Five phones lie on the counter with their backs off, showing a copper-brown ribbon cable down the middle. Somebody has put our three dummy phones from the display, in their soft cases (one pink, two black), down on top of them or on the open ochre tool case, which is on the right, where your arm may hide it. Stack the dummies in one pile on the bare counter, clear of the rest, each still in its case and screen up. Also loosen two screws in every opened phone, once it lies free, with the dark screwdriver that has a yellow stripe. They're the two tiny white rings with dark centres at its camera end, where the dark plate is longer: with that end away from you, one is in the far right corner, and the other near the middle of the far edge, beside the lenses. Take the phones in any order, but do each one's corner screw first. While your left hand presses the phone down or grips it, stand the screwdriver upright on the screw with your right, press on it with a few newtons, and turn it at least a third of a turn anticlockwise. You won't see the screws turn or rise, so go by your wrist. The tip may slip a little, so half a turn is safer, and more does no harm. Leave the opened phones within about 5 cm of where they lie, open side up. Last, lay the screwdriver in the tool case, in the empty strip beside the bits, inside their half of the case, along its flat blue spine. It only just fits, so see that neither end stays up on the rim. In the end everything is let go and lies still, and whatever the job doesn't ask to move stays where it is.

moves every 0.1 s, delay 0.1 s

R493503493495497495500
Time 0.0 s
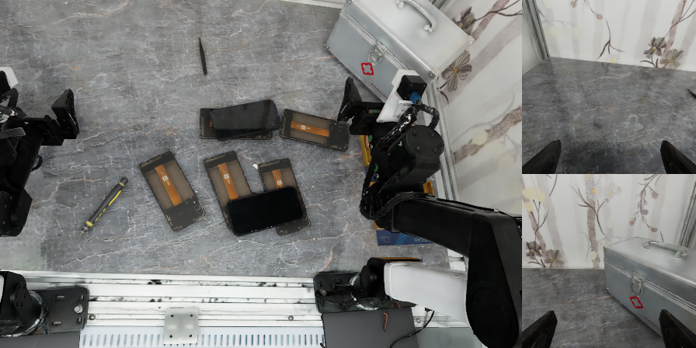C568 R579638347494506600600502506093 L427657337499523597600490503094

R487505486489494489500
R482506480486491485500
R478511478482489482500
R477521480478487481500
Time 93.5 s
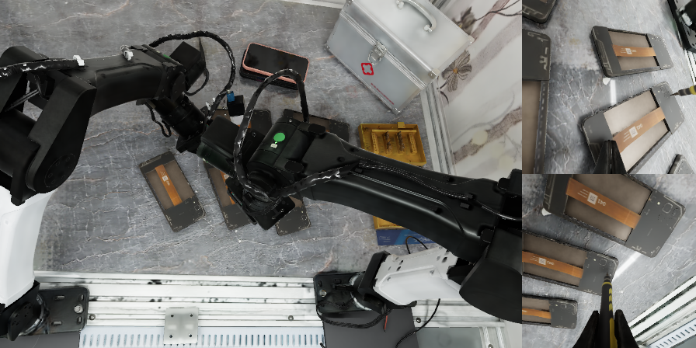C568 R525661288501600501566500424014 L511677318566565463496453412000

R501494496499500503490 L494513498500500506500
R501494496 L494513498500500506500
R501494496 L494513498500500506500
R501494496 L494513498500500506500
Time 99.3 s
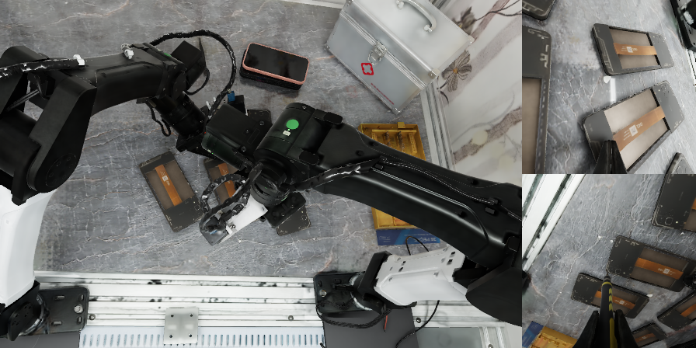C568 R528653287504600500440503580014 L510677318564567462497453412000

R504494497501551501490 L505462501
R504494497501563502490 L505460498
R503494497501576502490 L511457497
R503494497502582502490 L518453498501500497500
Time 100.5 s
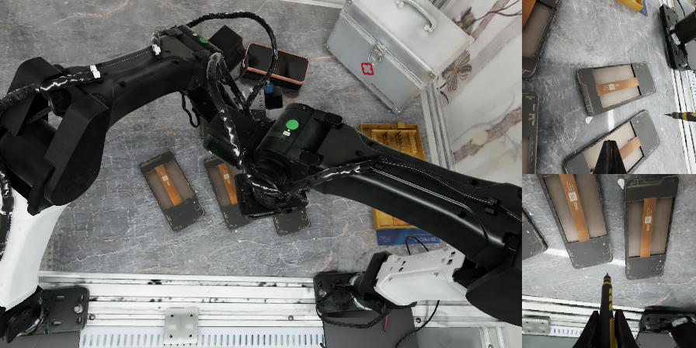C568 R529653287506600498599495512014 L524666316560570460498452412000

R515493492503543506490 L534485502502498496500
R515493494503536506490 L533484501502499496500
R514494495503532507490 L530485502502499496500
R513496496503530507490 L527486503502498495500
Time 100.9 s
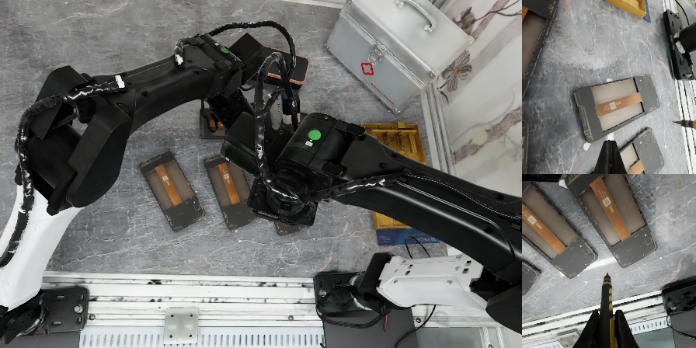C568 R535653284504600498595496469014 L532668315559570460498451413000

R513498495503529507490 L521487503502498496500
R512499496503529507490 L519487503502498495500
R506499498502522506490 L516485504503499495500
R503501499502520506490 L514485504503499495500
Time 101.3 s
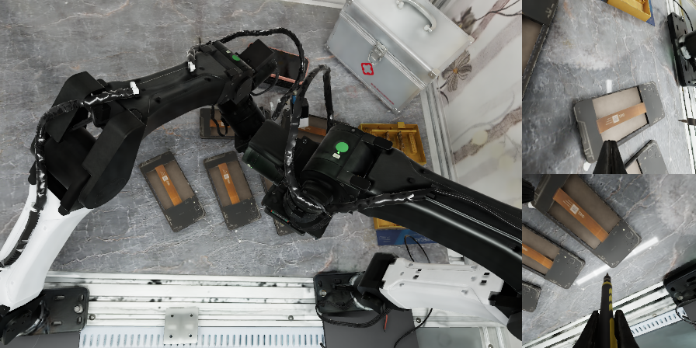C568 R540654283501600499584498446014 L536670315559570460499451413000

R501503499502518506490 L512484504503499495500
R502505499502518506490 L512484505503499495500
R500501500502514506490 L511484504503500495500
R498501501502514506490 L510485503502500495500
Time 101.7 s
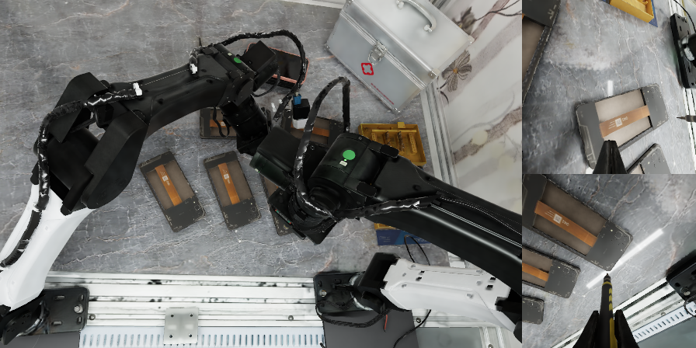C568 R542656282501600499574499433014 L537671315559570460499451413000

R497502501502514506490 L510485503502500495500
R497504501502515506490 L510484503503500495500
R497503501502515506490 L510483503503500495500
R496500501503511506490 L510483503503500495500
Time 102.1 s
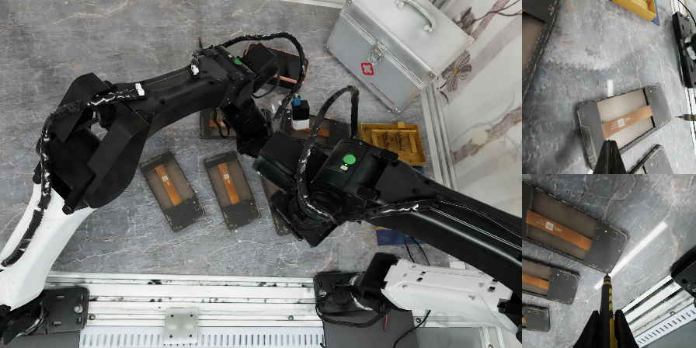C568 R542658282499600500566500425014 L537672316559570460499451413000

R496497502503507505490 L509483502502500495500
R496496502502505505490 L509483502502500495500
R497496502502503504490 L509483501502500495500
R497496501502502504490 L509483501502500495500
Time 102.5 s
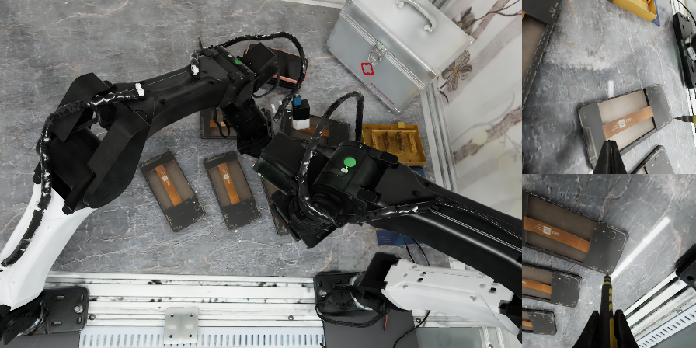C568 R542659282498600501561502421014 L537672316560570461499452412000

R498497500502502503490 L508483501502500496500
R499498500 L507484501501500496500
L505484501501500496500
L504485502501500496500
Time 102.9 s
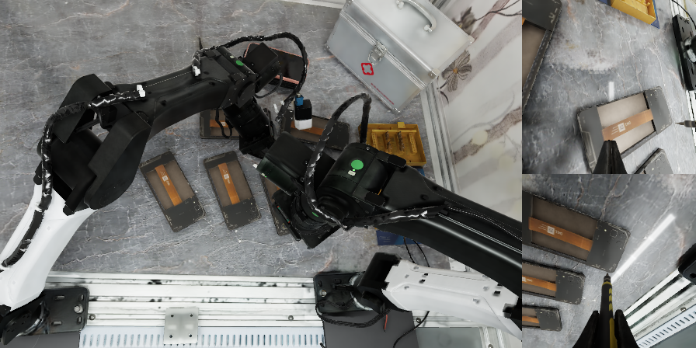C568 R542658282496600502559505420014 L539672316560570461499452412000

L503488501501500497500
L502488500
L502489501
L501490500
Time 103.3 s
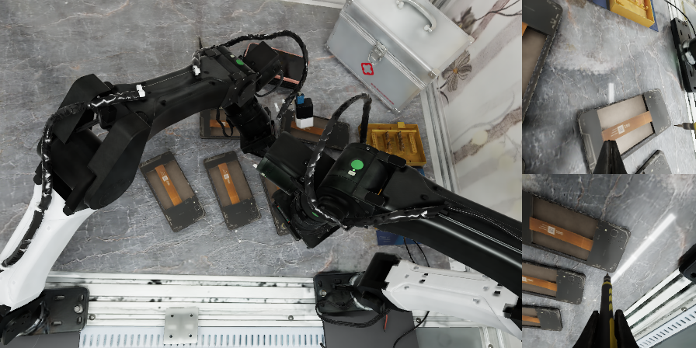C568 R542658282495600503559505420014 L539671316561569461498452412000

L501492500
L500496500
hold
L499503500
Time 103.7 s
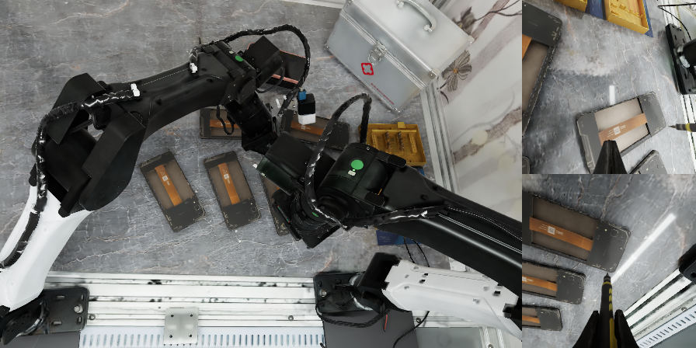C568 R542658282495600503559505420014 L540668316563568462497454411000

L499503500
L499503500
L499503499
L499503499
L499503500
L499503500
L499503500
L499503500
R499501500 L499514500
R498502500 L499522500
R498502500 L499528500
R498503500499500499490 L498531500
R499503500 L499531500
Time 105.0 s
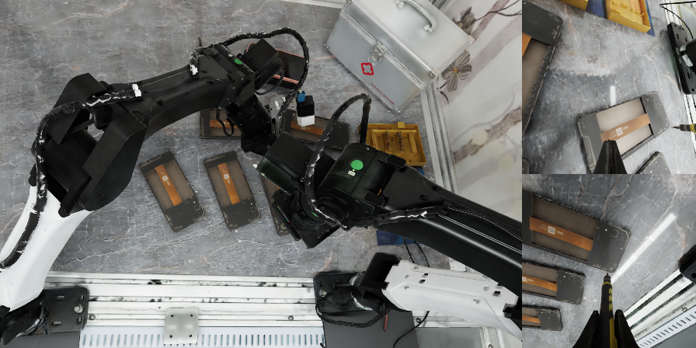C568 R542658282495600503559505420014 L540669316563568463497455411000

R499504499498500498490 L498532500
R499504499 L496533499498500502500
R499504499498500498490 L495534498497500503500
R499504499 L495531498497500503500
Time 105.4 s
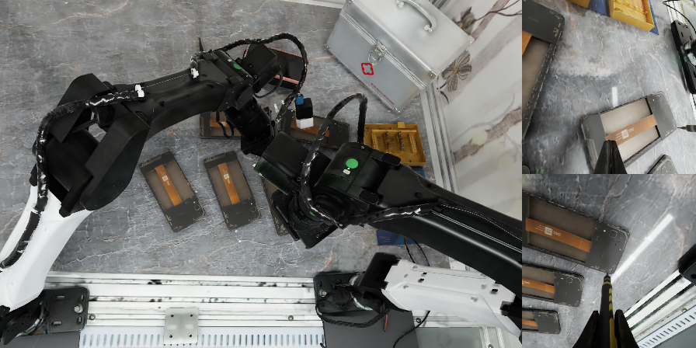C568 R542659282497600501559503420014 L540672317564568464496456410000

R499505499498500498490 L495530498497500503500
R499505499498500497490 L493530497497500503500
R500505499498500497490 L493530496497500503500
R499503499 L494528497497500503500
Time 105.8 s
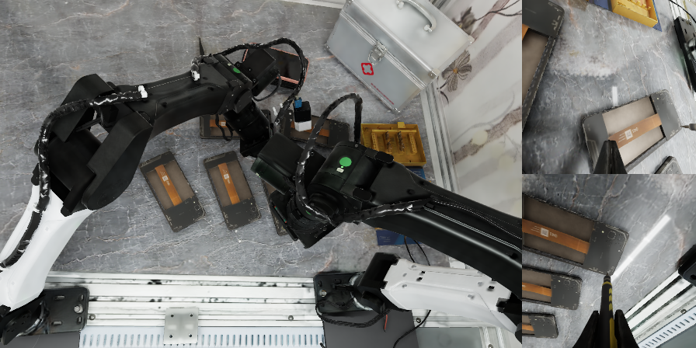C568 R542660282499600500559501420014 L540674316564568463496455411000

L495524498498500502500
L496523499
L495522498498500503500
L495521498498500503500
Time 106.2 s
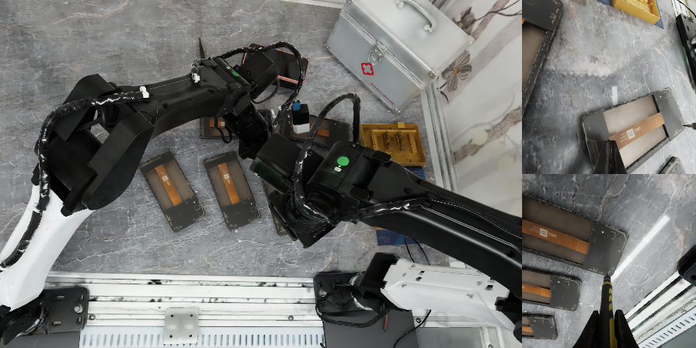C568 R542660282499600500559500420014 L540676316564568463496455411000

L495519498498500503500
L496515499
L496515499499500503500
L496514499499500503500
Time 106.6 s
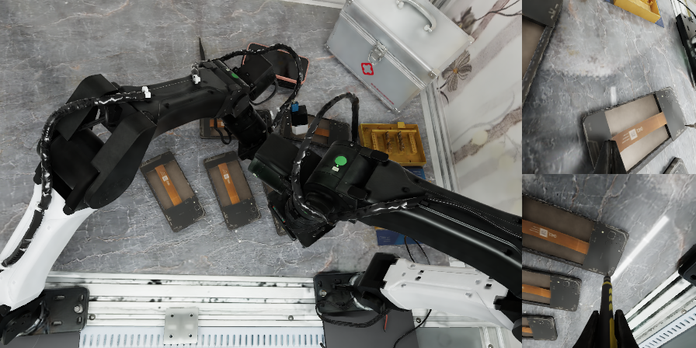C568 R542660282500600500559500420014 L540677316564566462495454411000

L496514499500500504500
L495514499500500505500
L495514500501499505500
L495514501501499505500
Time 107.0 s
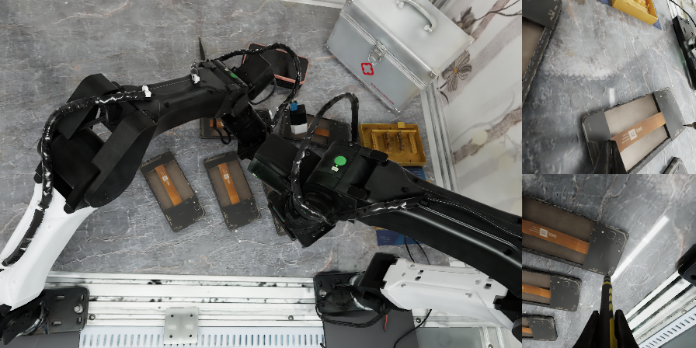C568 R542660282500600500559500419014 L540677316565565461494453412000

L495514501501499505500
L494514501501499506500
L494514501501499506500
R501503499498500499490 L494514501501499506500
R501506499497500498490 L494514501501499506500
R501507499497500497490 L495514501501499506500
R503509498496500497490 L495514501501499506500
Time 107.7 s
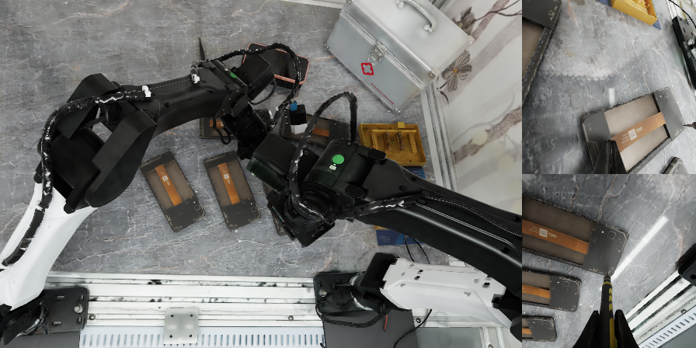C568 R541660282501600499559499419014 L540677316566565461494453412000

R504509497496476497490 L494514501501499506500
R504508497496452498490 L494514501501499506500
R505508497496433499490 L494514501501499506500
R505508497496422499490 L494514501501499506500
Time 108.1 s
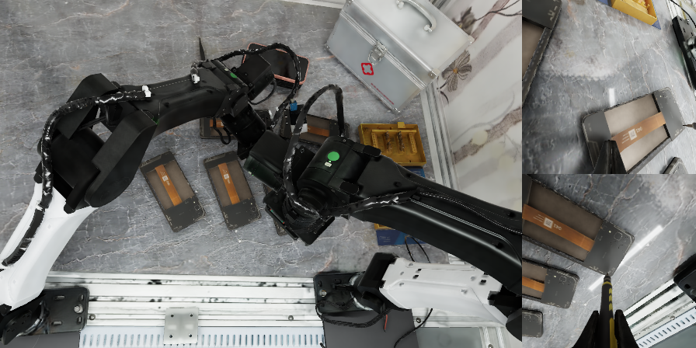C568 R541660282502600498576497436014 L540677316566565461494453412000

R505508498496417499490 L494514501501499506500
R505508498496415499490 L494514501501499506500
R505508499497414500490 L495514501501499506500
R504508500497413500490 L494514501501499506500
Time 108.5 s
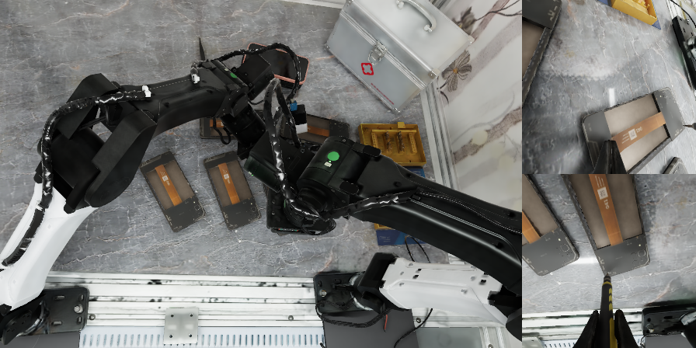C568 R541660282503600498600497507014 L540677316566565461494453412000

R504508500497413500490 L494514501501499506500
R503508500497413500490 L494514501501499506500
R503508501496412500490 L495514501501499506500
R502508501496412501490 L495514501501499506500
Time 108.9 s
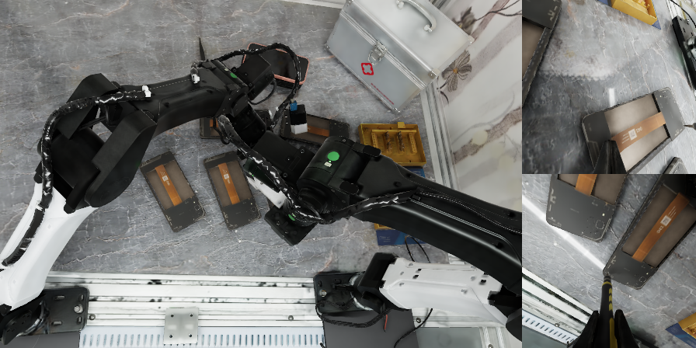C568 R542660282505600498563499578014 L540677316566565461494453412000

R501508501496412501490 L494514501501499506500
R501508501496413501490 L494514501501499506500
R500508501496413501490 L494514501501499506500
R500508500496413501490 L494514501501499506500
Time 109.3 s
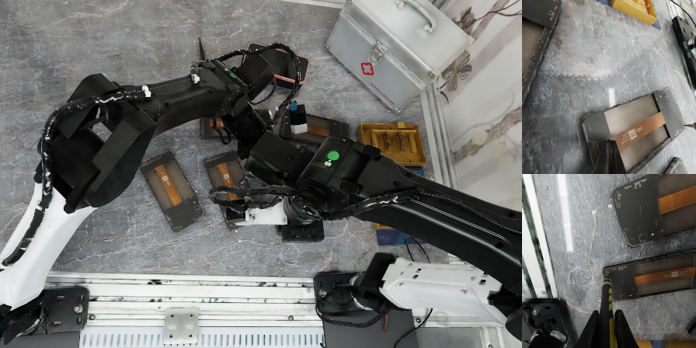C568 R542660282505600499484502599014 L540677316566565461494453412000

R500485500497436501490 L494514501501499506500
R501462499497460501490 L494514501501499506500
R504465501499487502490 L494514501501499506500
R511475500500505503490 L495514501501499506500
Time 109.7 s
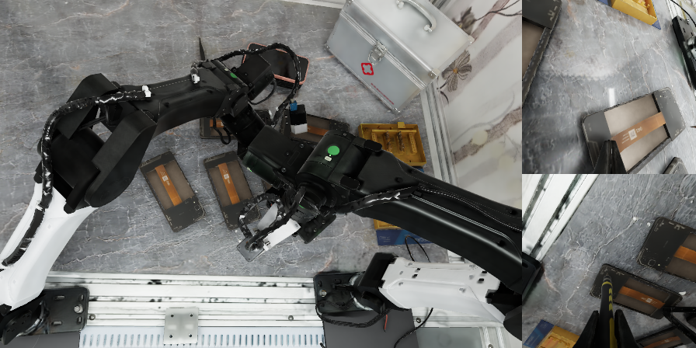C568 R540656283504600500433503574014 L540677316566565461494453412000

R521493497499517501490 L495514501501499506500
R523499497500523502490 L494514501501499506500
R521500498500526503490 L494514501501499506500
R519501499501528504490 L494514501501499506500
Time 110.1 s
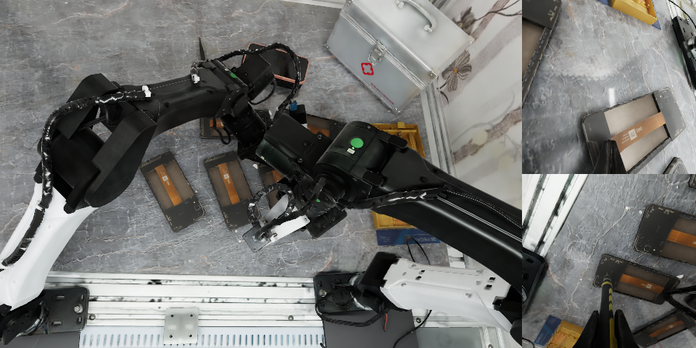C568 R545654284503600501443501582014 L540677316566565461494453412000

R516500502502529505490 L494514501501499506500
R515501502502529505490 L494514501501499506500
R509499502501545505490 L494514501501499506500
R504497500500560505490 L494514501501499506500
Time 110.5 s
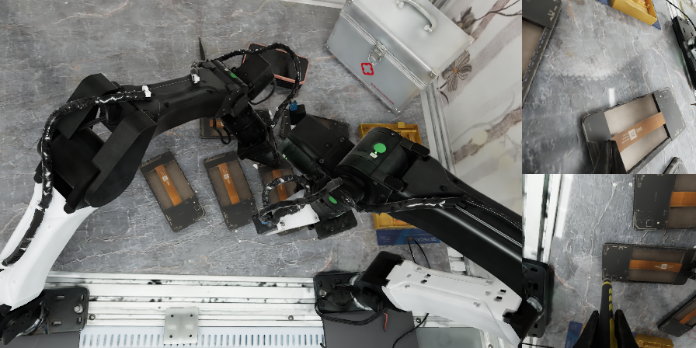C568 R550655285502600501469499595014 L540677316566565461494453412000

R500497499500573506490 L495514501501499506500
R501497499500580506490 L494514501501499506500
R501496499500584505490 L494514501501499506500
R500496499499586505490 L494514501501499506500
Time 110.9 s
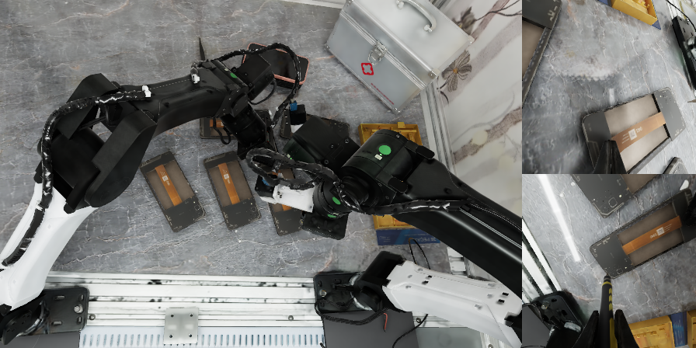C568 R551655285501600501534498594014 L540677316566565461494453412000

R500496499499587505490 L494514501501499506500
R500496499499587505490 L495514501501499506500
R500496499499587505490 L494514501501499506500
R500496499499587505490 L494514501501499506500
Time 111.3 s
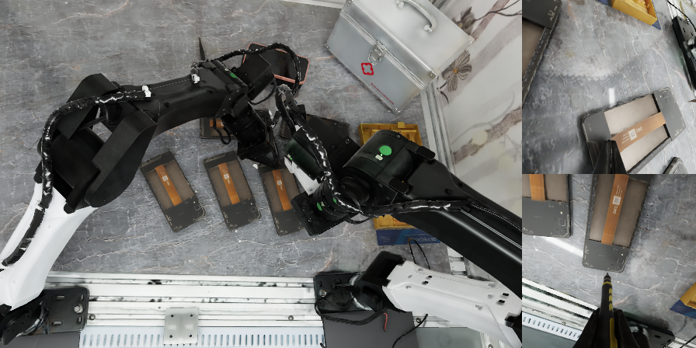C568 R551655284501600500592499539014 L540677316566565461494453412000

R500496499499587505490 L494514501501499506500
R500496500499587505490 L494514501501499506500
R500496500499587504490 L494514501501499506500
R500496500499588504490 L494514501501499506500
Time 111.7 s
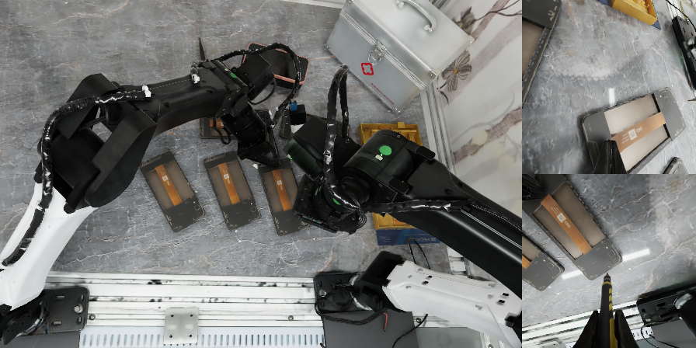C568 R551655284500600500591500458014 L540677316566565461494453412000

R500500500500564504490 L494514501501499506500
R500503501501540503490 L494514501501499506500
R500506501501520502490 L494514501501499506500
R499506502502510502490 L494514501501499506500
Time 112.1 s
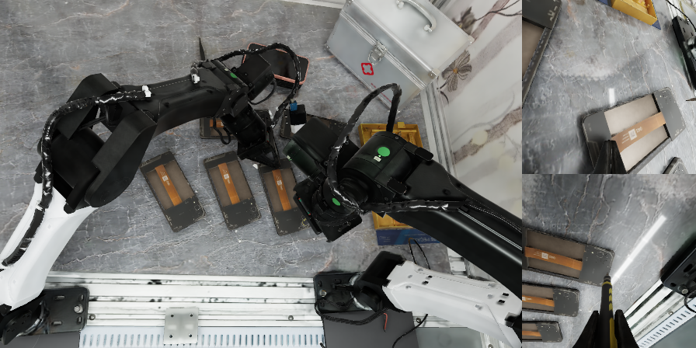C568 R551656284499600500552500415014 L540677316566565461494453412000

R499506502502505502490 L495514501501499506500
R500506501502503502490 L495514501501499506500
R500504501502502502490 L494514501501499506500
R499501501 L494514501501499506500
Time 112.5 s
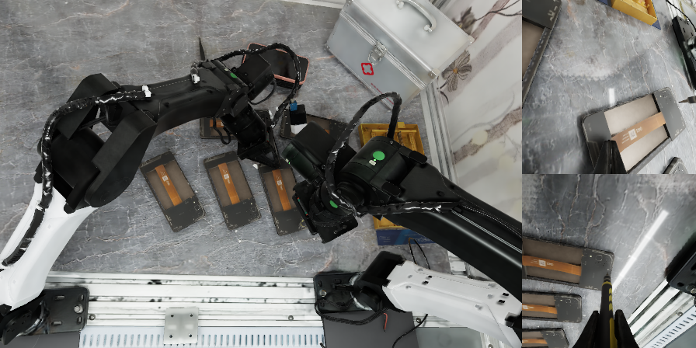C568 R551659284499600500547501412014 L540677316566565461494453412000

R499499502 L494514501501499506500
R500498501 L494514501501499506500
R501498501 L494514501501499506500
R501498500 L494514501501499506500
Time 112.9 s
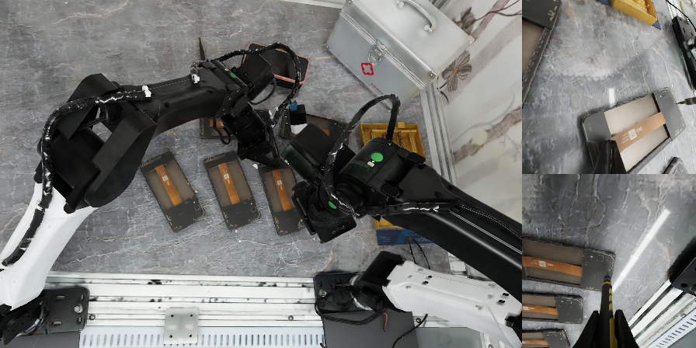C568 R550660284498600500546501411014 L540677316566565461494453412000

R501498501 L494514501501499506500
R501498500 L494514501501499506500
R501498501 L495514501501499506500
R501498501 L495514501501499506500
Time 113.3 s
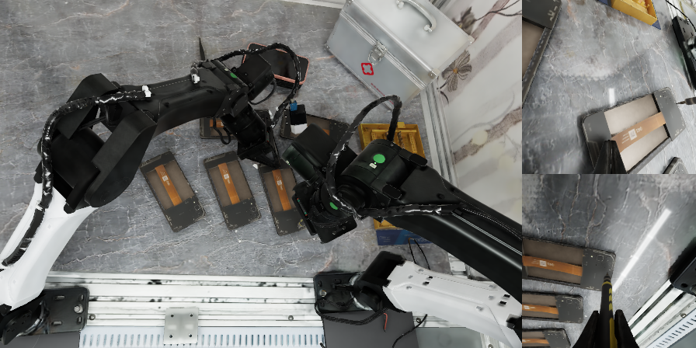C568 R550660284497600501546502411014 L540677316566565461494453412000

R501499500 L494514501501499506500
R500500500 L494514501501499506500
L494514501501499506500
L494514501501499506500
R501501500499500499490 L494514501501499506500
R503503499498500498490 L494514501501499506500
R503504499498500498490 L494514501501499506500
R503505499497500497490 L494514501501499506500
R503505498497499497490 L494514501501499506500
R502504498497499497490 L494514501501499506500
